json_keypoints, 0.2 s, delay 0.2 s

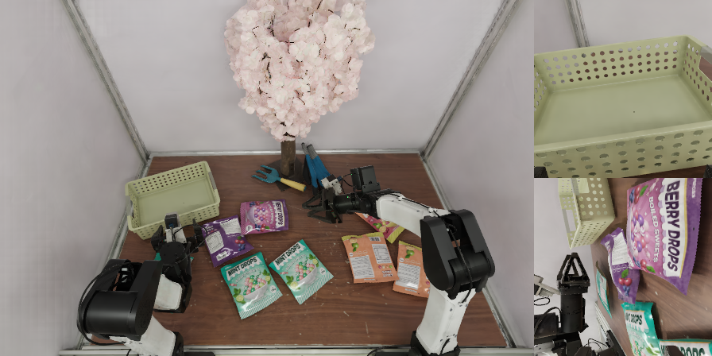R 397 -59 125, 12 90 -42, -7 -42 -91, 44. L 357 343 102, 95 27 -18, 26 -96 -7, 92. Camera -112 52 882, 64 2 -76, 0 -100 -2
{"right": {"points": [382.6, -166.7, 175.8, 399.0, -45.5, 154.4, 394.2, -72.3, 96.0]}, "left": {"points": [243.3, 310.6, 124.1, 371.4, 288.4, 98.3, 342.4, 396.7, 106.2]}}

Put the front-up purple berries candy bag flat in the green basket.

{"right": {"points": [384.8, -144.7, 116.1, 402.8, -24.5, 90.5, 397.6, -53.2, 33.1]}}
